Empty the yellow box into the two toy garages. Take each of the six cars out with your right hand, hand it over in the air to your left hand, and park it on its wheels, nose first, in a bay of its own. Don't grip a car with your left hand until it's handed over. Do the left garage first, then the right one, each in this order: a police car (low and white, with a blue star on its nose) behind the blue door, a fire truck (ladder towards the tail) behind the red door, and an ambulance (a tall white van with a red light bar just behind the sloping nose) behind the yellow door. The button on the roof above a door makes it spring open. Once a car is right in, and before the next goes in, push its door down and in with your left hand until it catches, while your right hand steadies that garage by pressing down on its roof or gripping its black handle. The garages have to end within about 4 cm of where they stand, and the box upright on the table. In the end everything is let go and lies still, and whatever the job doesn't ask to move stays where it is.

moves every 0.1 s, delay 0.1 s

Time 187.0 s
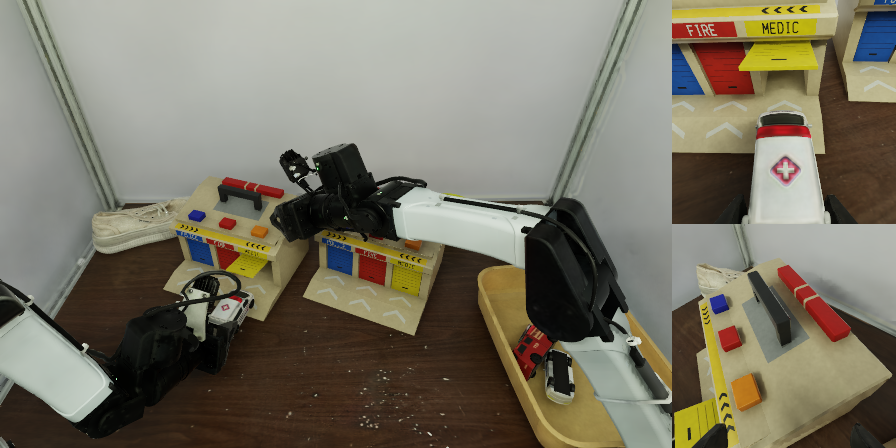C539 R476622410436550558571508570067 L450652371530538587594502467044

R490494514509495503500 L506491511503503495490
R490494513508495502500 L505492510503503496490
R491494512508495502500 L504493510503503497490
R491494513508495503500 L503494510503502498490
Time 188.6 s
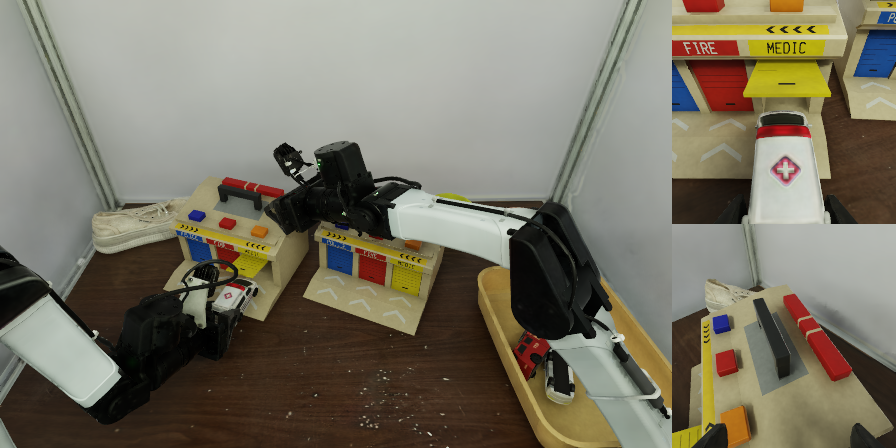C539 R473620415431541559565502576067 L450651377534535588593499464044

R500503498
R500503498
R500503498
R500503498
R500503498
R500503498
R500509501499500499460 L504507510498502500490
R500515503499500499460 L509513522498505501490
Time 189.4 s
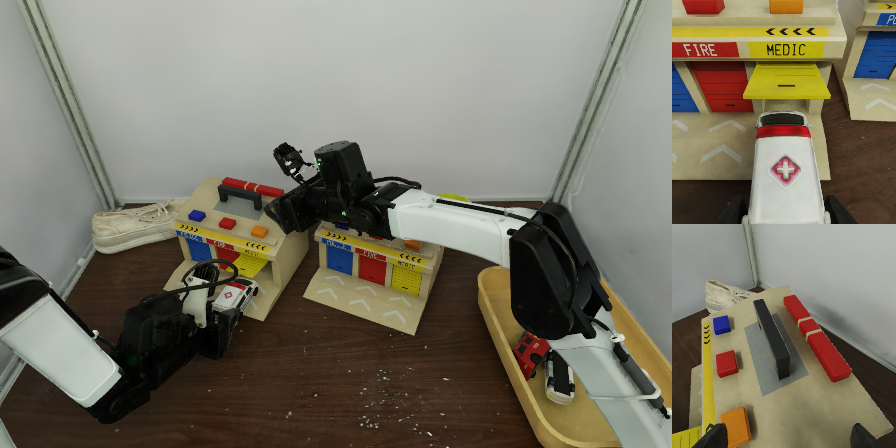C539 R473620415431541559565502576062 L450651377534534588593499464044

R499521504499500499460 L514513534498505501490
R496526504499500499471 L516509536499505500490
R496526503499500499476 L517502530500504500490
R497525502499500499493 L515502524499503500490
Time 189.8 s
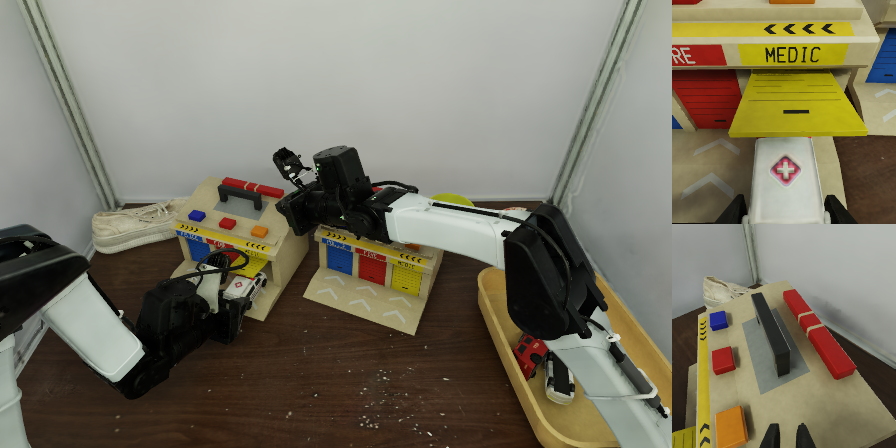C539 R472624416431542559565502576000 L454653389536534587592498462044

R497521501 L511507518498502502490
R497517501 L507510514496502502490
R497516501 L504511511496501502490
R498515501 L503510507496501502490
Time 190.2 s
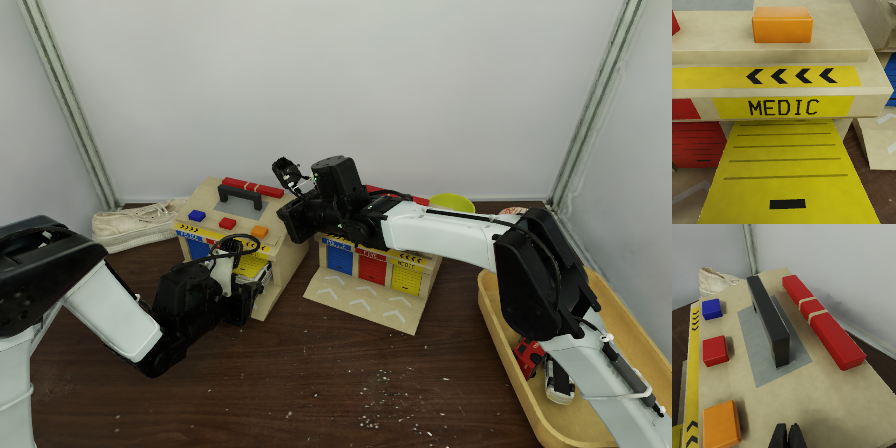C539 R472628416431542559565502576000 L457652395538533587592498461044

R500516499 L503509505497501502490
R501516498 L503510504497501502490
R501516497 L503510504497501502490
R501515498 L502510505497501502490
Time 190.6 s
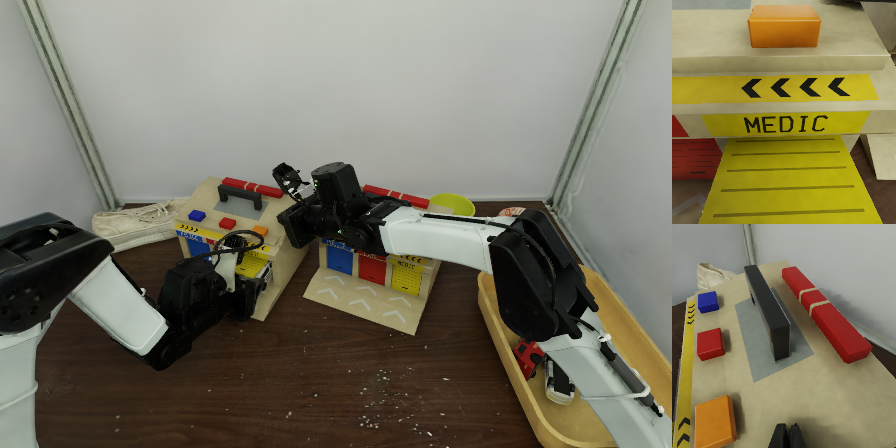C539 R471630416431541559565502576000 L458653398538534586592498461044

R503517497 L502509505497501502490
R504517497 L501507503
R504517497497500497500 L501505501
R505517496496500496500 L501504499
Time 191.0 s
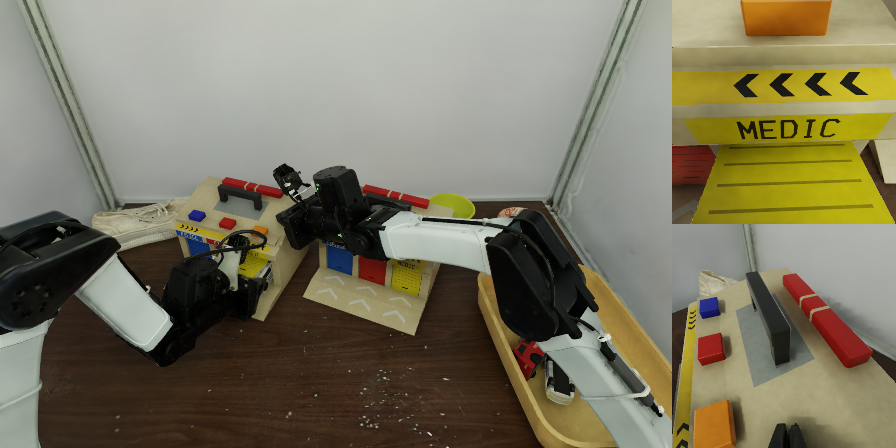C539 R471630417429538560565502576000 L458655399537535586592499461044

R505517496496500496500 L501504499
R504517496496500496500 L501503499
R504517495496500496500 L500503499
R504517496496500496500 L500502499
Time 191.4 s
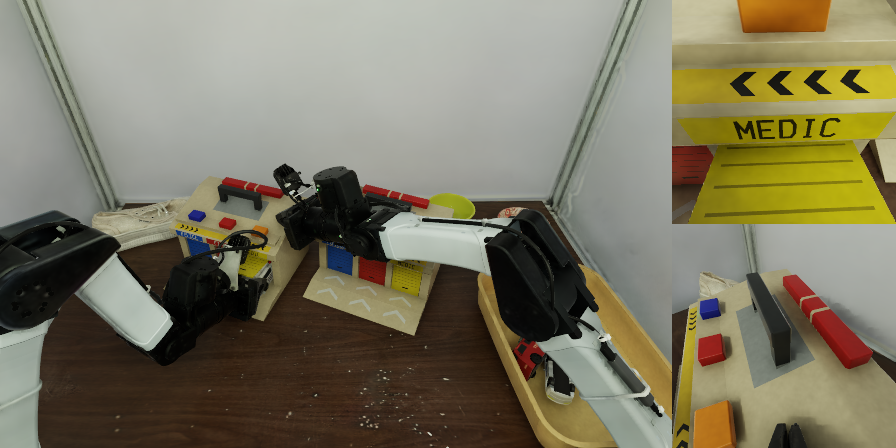C539 R471630417429537560565502576000 L458655400538536585592499460044

R505517496496501496500 L500502499
R505517496495501495500
R504516496495501495500
R504515497495501496500
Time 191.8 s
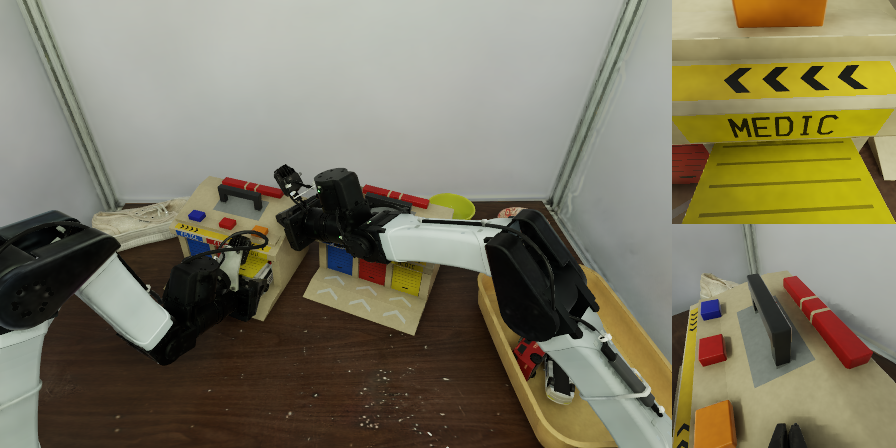C539 R471630417429537560565502576000 L459655399538536585591499460044

R504514498496501496500
R504514498496500496500
R503514498496500496500
R503513498497500497500
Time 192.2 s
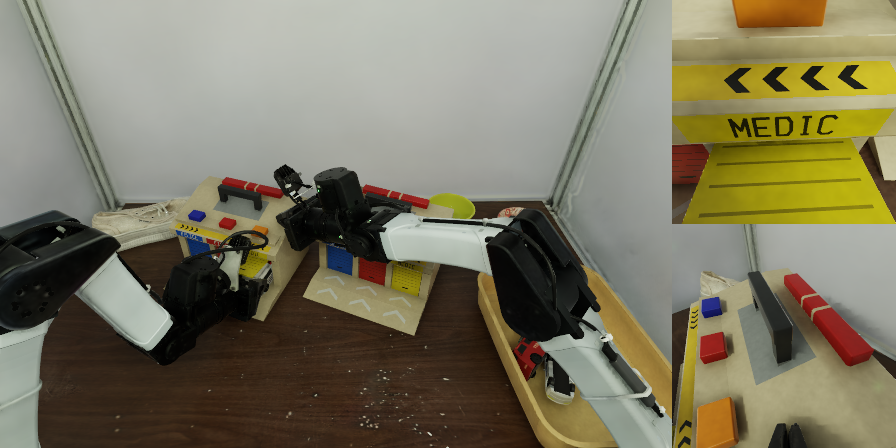C539 R471630416429538560565502576000 L459655399538536585591499460044

R502513498497500497500
R502513499497500497500
R502513499497500497500
R501513498497500497500
R501513498497500497500
R501513498497500497500
R502513499497500497500
R502513499497500497500
R502513499497500497500
R501513498497500497500
R501513499497500497500 L500501500500500500514
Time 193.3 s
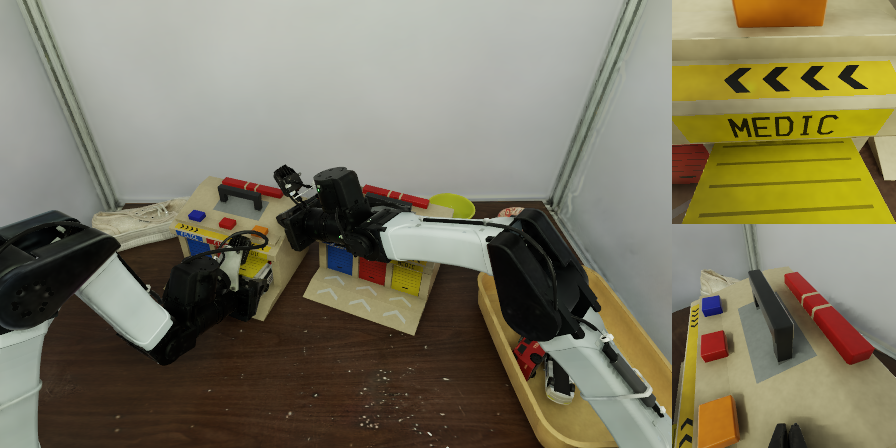C539 R471630416429538559565502576000 L459655399538536585591499460044

R501512498497500497500 L500501500500500500514
R502513499497500497500 L500501499500500500513
R502513499497500497500
R502512499498500498500 L500498500
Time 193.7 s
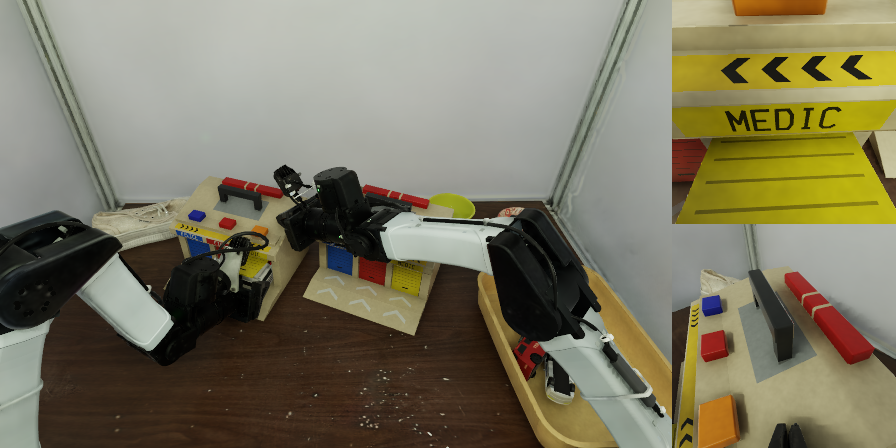C539 R471630416429538559565502576000 L459656399538537585591499460056

R501512499498500498500 L500498500
R501512498497500498500 L500498500
R501512499497500498500 L497500493
R501513499498500497500 L494502487
R501512499498500497500 L492503482
R501512499498500497500 L492503481
R502513499497500498500 L496498487
